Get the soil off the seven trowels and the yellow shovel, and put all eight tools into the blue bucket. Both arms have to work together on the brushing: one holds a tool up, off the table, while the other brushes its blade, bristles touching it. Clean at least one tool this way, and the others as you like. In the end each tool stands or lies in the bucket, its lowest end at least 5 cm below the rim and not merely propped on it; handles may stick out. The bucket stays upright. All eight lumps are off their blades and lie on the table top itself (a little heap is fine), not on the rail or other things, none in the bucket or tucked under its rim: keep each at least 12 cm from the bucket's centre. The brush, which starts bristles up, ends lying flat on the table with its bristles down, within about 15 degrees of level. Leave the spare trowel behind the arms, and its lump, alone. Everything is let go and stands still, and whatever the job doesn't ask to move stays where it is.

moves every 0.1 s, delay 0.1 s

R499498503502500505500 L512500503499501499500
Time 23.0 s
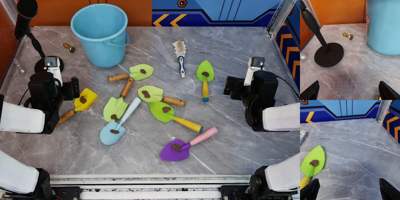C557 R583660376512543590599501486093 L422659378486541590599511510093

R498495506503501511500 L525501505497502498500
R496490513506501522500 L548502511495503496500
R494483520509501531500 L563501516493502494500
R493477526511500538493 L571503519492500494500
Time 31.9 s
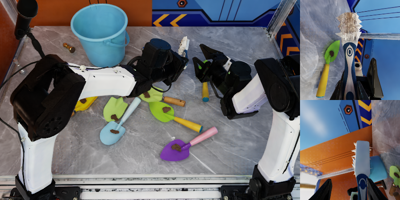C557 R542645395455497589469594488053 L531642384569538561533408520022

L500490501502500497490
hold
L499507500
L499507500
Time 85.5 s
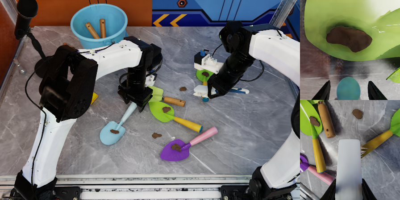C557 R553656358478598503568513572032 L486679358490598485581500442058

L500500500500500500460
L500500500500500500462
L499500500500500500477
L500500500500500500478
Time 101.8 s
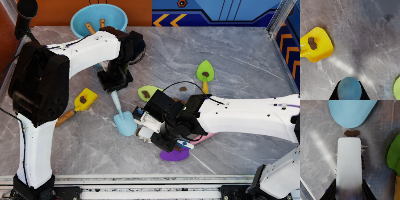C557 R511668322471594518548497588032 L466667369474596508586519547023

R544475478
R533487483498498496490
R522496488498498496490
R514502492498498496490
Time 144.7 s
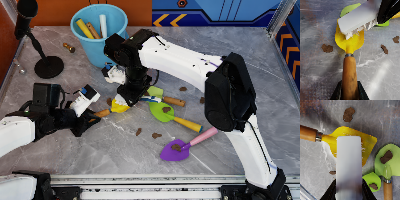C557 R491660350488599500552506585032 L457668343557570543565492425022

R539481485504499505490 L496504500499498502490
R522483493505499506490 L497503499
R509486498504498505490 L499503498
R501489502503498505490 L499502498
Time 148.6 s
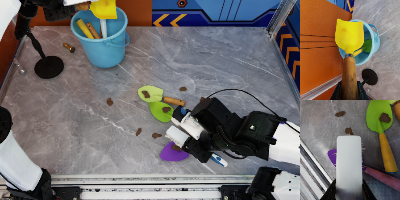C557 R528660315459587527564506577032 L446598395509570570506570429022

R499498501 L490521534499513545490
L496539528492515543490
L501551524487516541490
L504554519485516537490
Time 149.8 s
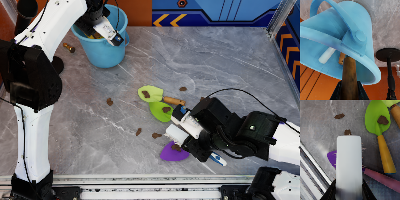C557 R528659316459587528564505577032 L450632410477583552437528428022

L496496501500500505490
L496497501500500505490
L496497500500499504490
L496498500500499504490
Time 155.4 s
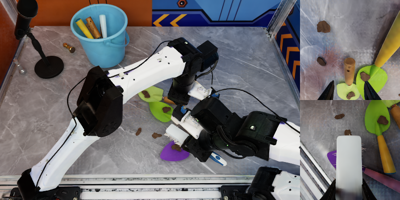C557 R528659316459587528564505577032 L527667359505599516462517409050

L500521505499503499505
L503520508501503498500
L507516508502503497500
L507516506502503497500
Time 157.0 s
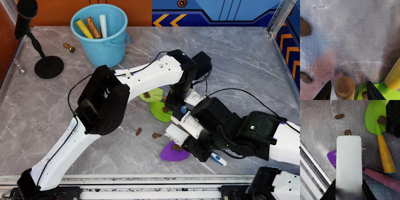C557 R528659316459587528564505577032 L526679360505599514459515410055

L502498502
hold
hold
hold
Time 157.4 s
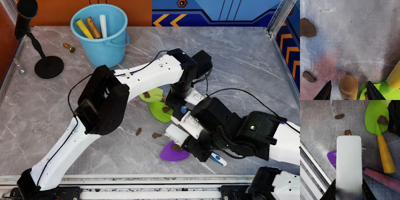C557 R528659316459587528564505577032 L526678361506599515459516410055

L500500500500499500460
L500500500500499500460
L500500499500499500465
L500500500500499500478
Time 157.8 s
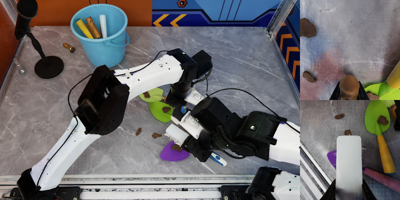C557 R528659316459587528564505577032 L526678361506599515459516410022

L500500500500500500479
L500500500500500500479
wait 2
L500493500501500499490
L500485500
L499466500503498497490
L498447500504496495490
L490444498506484493490
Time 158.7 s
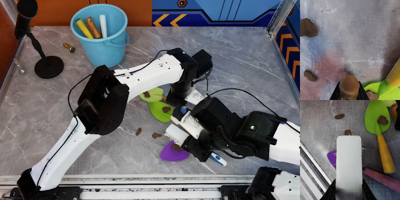C557 R528659316459587528564505577032 L526677361506599514460515410022

L484442498508472491490
L477453498509462490490
L475468500510456490490
L474483501510453490490
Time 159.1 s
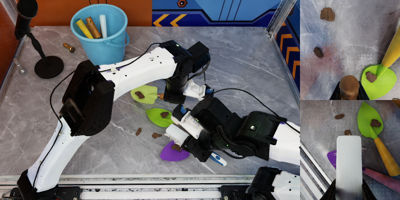C557 R528659316459587528564505577032 L521666359508598521488521403022

L474488503510452490490
R497500500502497498490 L476483505512452489490
R495500501504494495490 L477475508514451488490
R491501501509488490490 L476470508515451488490
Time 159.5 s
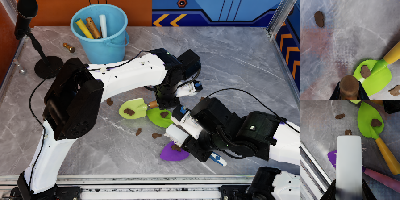C557 R527659315459587528562504578032 L512668357500596527532525409022

R488501503514484485490 L475468507516451489490
R487502504518481482490 L471471505515451489490
R487501507521481481490 L468475503515451490490
R490500510521483482490 L466477501514452490490
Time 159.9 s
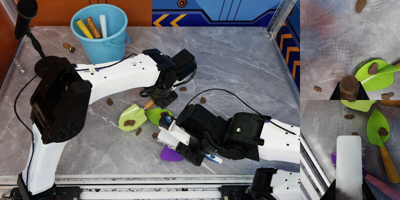C557 R521659314466589532544485588032 L505664359494593535571529436022

R491499511520485484490 L467477500515453490490
R494498511516489487490 L471478500514461491490
R496498510513492490490 L475480500513469493490
R499499509509495493490 L481482501510480496490
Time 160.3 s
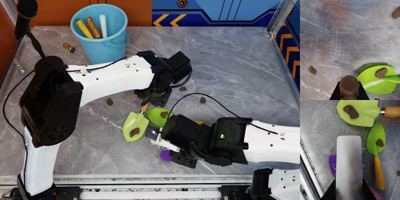C557 R518659315473587540528467590032 L499662359488591540592526470022

R501500507506497496490 L486483501508488498490
R502501506504499497490 L488484501507493500490
R501501504503499498490 L489484501506495501490
R502501504503500498490 L489484501506497501490
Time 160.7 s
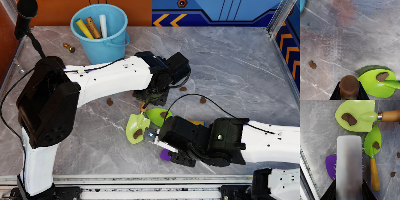C557 R518659316473587542525464590032 L498662359486590541595524479022

R502501504502500498490 L489484501505498501490
R502502503 L491486500505499501490
R501502502 L495491501503499501490
R501502501 L497498500
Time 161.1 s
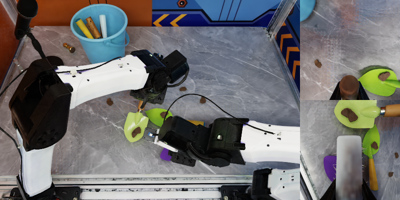C557 R518659316474586544524462589032 L496657359486588545595525482022

L499503500
L500503499
L501503499
L501503499
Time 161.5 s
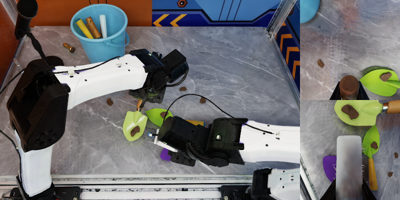C557 R518659317474586544524462589032 L495657359484588545595526482022

L501503500
L501503500
L501503500
L501503500
L501503500
L501503500
L501503500
L501503500
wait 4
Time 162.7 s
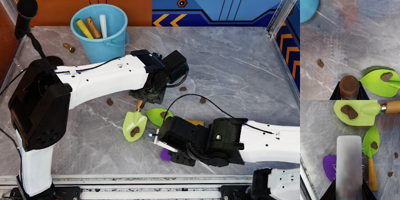C557 R518659317474586544524462589032 L495658359484588545595526482022

hold
R492506504502499500490
R484512508503499500490
R477517513504499500490
R474518516504499501490
R477512515504499502490
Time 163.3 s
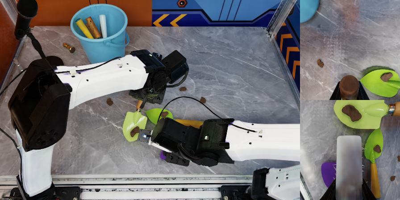C557 R514665319477587544523460589032 L495658359484588545595526482022

R480506513504499504490
R485498510503499504490
R490495508503500504490
R494495507502500502490
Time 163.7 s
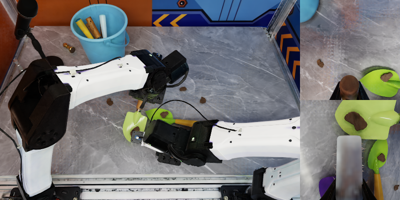C557 R510668320475586545522459589032 L495658359484588544595526482022

R495495505
R496496505
R496496505
R493499506
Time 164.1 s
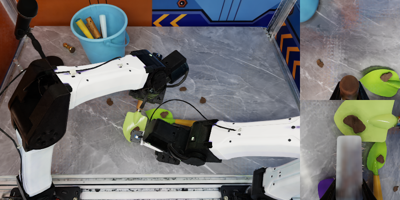C557 R509668321474585546522459589032 L495658359484588544595526482022

R491502507
R486505508
R482504509
R478502508
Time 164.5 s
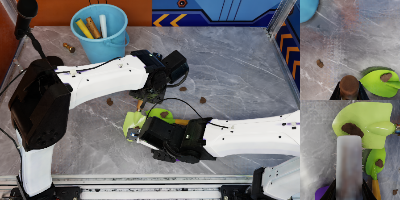C557 R505669323474585546522458588032 L495658360484588545595526482022

R477501507
R475498505 L502499498
R475496503 L502498497
R476495501 L502498498
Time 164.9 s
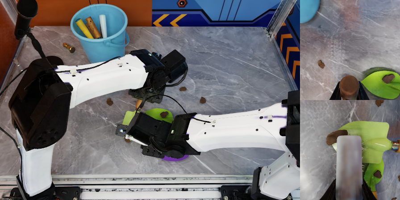C557 R497668327473584547523458588032 L495658360484588544595526482022

R478495500 L500497499
R479496498 L499497500
R481498498 L499497500
R490490492498502498490 L499497501
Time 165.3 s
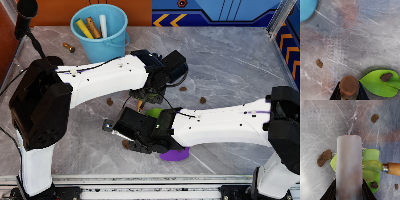C557 R488665328472583548523458588032 L495658359484589544595526482022

R499483486498502498490 L498497501
R520481480 L498497501
R538482477 L498497501
R555486478 L498497501
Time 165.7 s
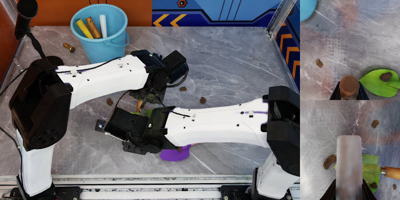C557 R489660325472584547522458588032 L495658359484589544595526482022

R563494479 L499497501
R564503480499501497490 L499497501
R563506481499500497490 L499497502
R557505483 L499498502
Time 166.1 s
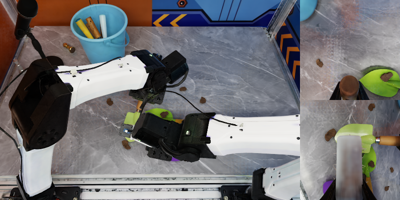C557 R507658319472584547523458588032 L495658359484589544595526482022

R552504484 L500498501
R535505490 L500498501
R522507494499500496490 L500498501
R512509496498500496490
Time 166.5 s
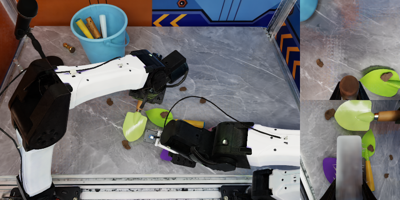C557 R518656316470583548524458587032 L495658359484588544595526482022

R510509496498500496490
R509509496498500496490
R509509496498500496490
R508508496498500497490
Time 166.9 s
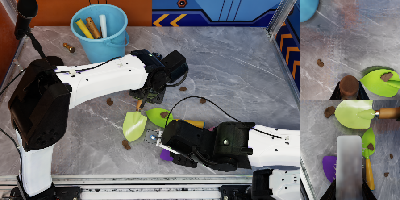C557 R519657316472583548523458588032 L495658359484588544595526482022

R505505497
R502502498
hold
hold
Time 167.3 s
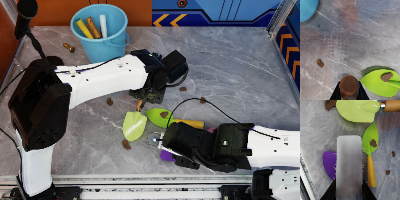C557 R521659315474584547522458588032 L495658359484588544595526482022

hold
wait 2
L501490504
L502481507500499500490
R506496511498506500490 L499461518503501501490
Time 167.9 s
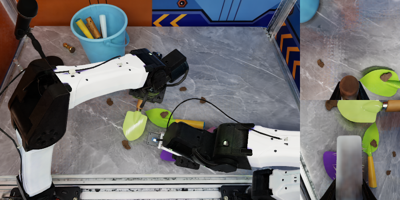C557 R520659315474585546522458588032 L496654360486588545595525483022

R513494521496512499490 L493450527505503503490
R524488541492523499490 L481446535508506507490
R529483554489530500490 L473446539510508510490
R534481563487534501490 L470448541511510513490
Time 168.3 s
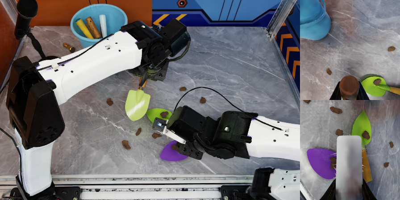C557 R528656327485588546542464583032 L495634372488583555596524484022

R537483562485534502490 L472444542513511513490
R537485560483531504490 L475438544516511513490
R537486559483530506490 L477437545517511514490
R536487559483527508490 L479438547517510515490
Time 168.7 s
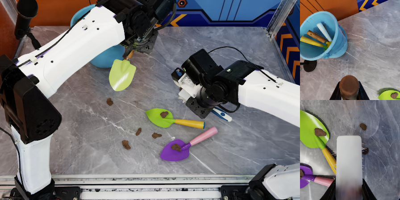C557 R542650351499593537573475563032 L486614385486571569592535481022

R535487558483525509490 L481441550518509516490
R533488556483522510490 L484452558520507516490
R532488554484520511490 L487465565520507516490
R524493538486514510490 L494480568520506514490
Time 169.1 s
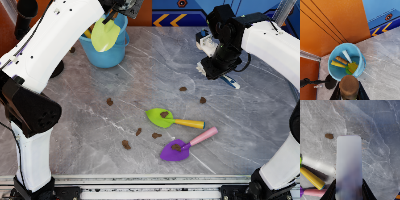C557 R556644375499596526590489541032 L478590399484552584587548486022

R516497523487510509490 L499485568522507510490
R504502503489504506490 L500499561522505503490
R497504496491501504490 L498513555520504498490
R494505492494500502490 L491532541516501489490
